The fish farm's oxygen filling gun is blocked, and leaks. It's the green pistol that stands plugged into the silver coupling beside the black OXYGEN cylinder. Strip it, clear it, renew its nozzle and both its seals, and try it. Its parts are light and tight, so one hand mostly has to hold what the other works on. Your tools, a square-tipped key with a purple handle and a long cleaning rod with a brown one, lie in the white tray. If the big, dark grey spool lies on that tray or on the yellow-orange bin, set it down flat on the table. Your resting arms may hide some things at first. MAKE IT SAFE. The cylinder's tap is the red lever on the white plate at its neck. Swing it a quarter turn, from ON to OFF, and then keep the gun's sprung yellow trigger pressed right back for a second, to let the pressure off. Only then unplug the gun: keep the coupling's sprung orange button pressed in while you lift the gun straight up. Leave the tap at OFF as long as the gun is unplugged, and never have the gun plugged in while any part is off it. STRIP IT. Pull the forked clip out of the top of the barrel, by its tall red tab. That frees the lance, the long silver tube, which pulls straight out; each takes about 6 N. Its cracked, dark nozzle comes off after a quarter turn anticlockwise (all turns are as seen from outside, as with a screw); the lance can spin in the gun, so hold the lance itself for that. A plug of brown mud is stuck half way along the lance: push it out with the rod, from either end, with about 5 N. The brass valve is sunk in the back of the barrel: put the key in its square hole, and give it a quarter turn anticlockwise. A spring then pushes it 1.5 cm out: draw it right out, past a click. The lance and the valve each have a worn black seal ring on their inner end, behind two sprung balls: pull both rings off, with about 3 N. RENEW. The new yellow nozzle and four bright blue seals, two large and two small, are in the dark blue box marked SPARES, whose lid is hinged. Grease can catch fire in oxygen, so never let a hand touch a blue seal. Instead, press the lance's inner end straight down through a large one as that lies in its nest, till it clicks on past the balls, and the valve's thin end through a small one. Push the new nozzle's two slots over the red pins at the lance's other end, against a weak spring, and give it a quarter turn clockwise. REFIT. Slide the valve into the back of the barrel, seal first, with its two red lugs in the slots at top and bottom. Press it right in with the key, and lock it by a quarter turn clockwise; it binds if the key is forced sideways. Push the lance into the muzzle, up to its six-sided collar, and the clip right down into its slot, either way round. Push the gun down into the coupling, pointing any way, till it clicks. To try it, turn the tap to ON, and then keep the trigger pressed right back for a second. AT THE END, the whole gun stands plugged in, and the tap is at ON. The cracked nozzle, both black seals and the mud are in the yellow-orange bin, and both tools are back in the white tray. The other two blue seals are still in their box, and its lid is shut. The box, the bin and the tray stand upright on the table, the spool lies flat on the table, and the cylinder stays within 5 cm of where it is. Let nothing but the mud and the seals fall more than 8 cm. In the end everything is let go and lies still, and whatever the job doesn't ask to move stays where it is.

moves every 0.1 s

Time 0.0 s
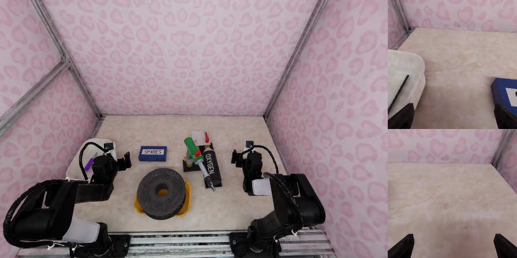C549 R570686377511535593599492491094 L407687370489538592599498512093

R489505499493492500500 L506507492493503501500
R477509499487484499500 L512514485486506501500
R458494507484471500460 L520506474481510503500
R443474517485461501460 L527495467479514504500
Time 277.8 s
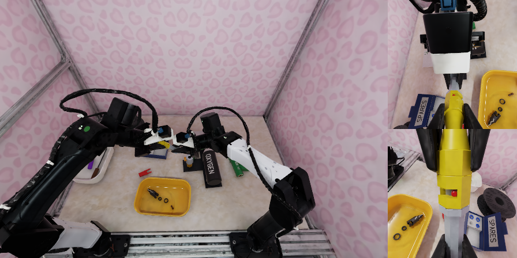C549 R481644348408538499486468594017 L474627342564569534512535407022

R501503501 L499504501
R501503500 L499504501
R501503500 L499503500
R501502500 L498503500
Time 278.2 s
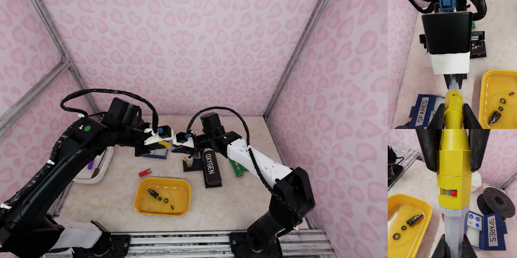C549 R481644348408539499486468594017 L474627343563569534511535407022

R501502499 L498503500
R501502499 L498502500
R501502499 L498502500
R501502499 L498502500
R501502499 L498502500
R501502499 L498502500
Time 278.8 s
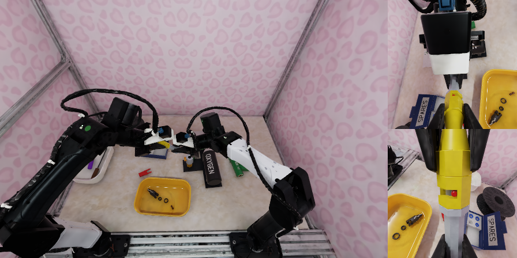C549 R481644348408539500486468594017 L474628343563570534510536407022

R500502499 L499502499
R500502499 L498502500
R502503497498499499526 L498502500
R503504496498499499526 L499502500
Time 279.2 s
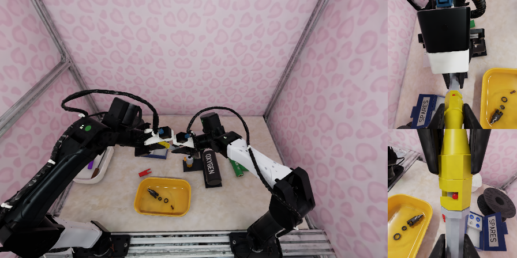C549 R480644347407538497484469594031 L474629343562571533508536407022

R509502494498498498521 L499501499
R519504498498501496500 L501492498499497496490
R538509504499505490500 L502487497500497494490
R555513508500507485500 L502487497500497494490
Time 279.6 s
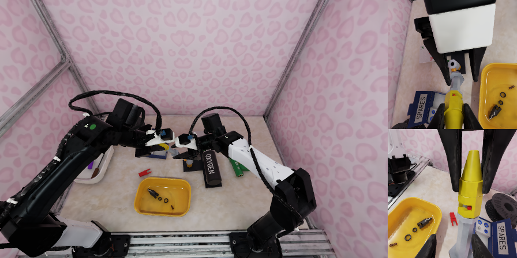C549 R484643344408537491480472594042 L473631343559574532508534406022

R569528512500509476500 L499490502500494495490
R575543512498509468500 L496493506499491496490
R581558512496509462500 L483506520493480499490
R587568513495509457500 L470518532488470501490
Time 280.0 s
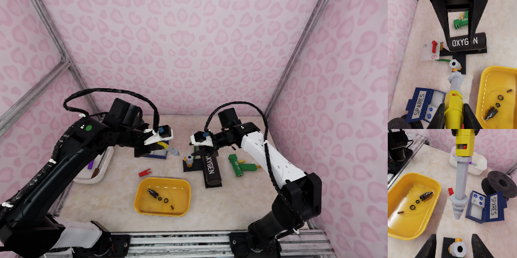C549 R502646349415553499482472594042 L471630344558573536519531407022

R592575515493510454540 L455531546482457503490
R595577514492509453540 L446543555476450505490
R597574512492508453532 L443550557473446506490
R600570511492508453512 L441549555472445507490
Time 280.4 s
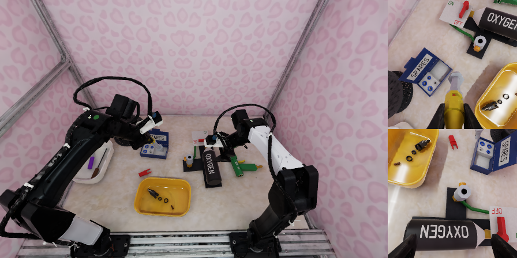C549 R525663357437577506485480597089 L455642360535584541560513421022

R601567514493508453506 L442541553476446506490
R603564516494508453500 L442536551478447506490
R603562514493508454500 L450533550482454505490
R604559512492509454500 L458532549486461504490
